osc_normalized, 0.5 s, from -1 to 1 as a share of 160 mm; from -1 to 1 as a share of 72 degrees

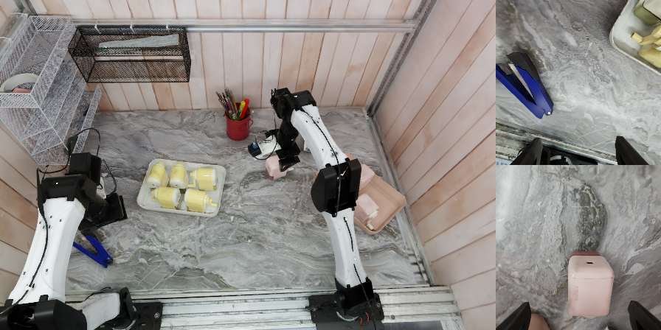R 434 -142 119, -4 17 -98, 95 32 2, 87. L 217 330 168, 17 6 -98, 34 -94 0, 66. Camera -125 -12 932, 55 -3 -83, -4 -100 1

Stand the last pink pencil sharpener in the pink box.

[0.005, -0.001, -0.006, 0.000, 0.000, 0.000, -0.87, 0.000, 0.000, 0.000, 0.000, 0.000, 0.000, -0.42]
